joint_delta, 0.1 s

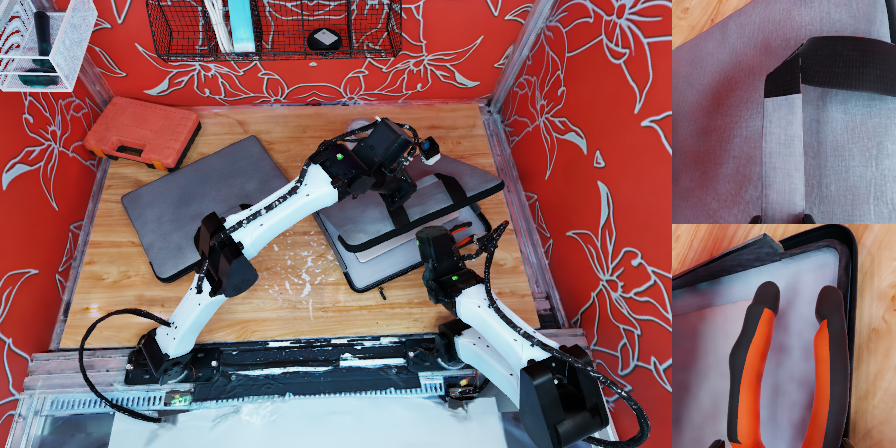R joints 19 49 14 -12 36 77, 242 -325 59, 70 -37 -61, -71 -43 -55, 49. L joints -56 135 140 -50 7 8, 317 -220 201, 28 -64 -71, -92 -39 -2, 18. Camera -155 -31 916, 48 -3 -88, -5 -100 1

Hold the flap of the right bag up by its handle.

R507505501505528513490 L499488495503500492482
